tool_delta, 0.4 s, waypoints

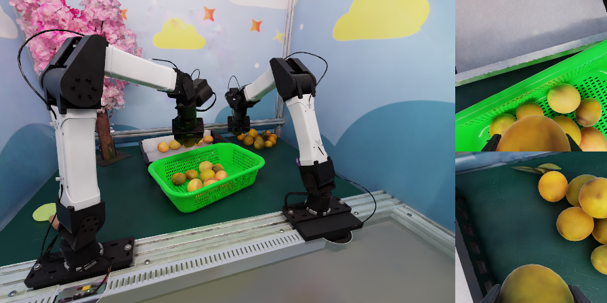R 51 323 973, 0 75 66, 100 -1 1, 51. L -139 271 701, -11 86 50, 98 0 20, 50. Camera 432, 0 40 91, 100 0 0

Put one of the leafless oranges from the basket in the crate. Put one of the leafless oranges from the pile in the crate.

R485383451507504491495 L618403573526501482494
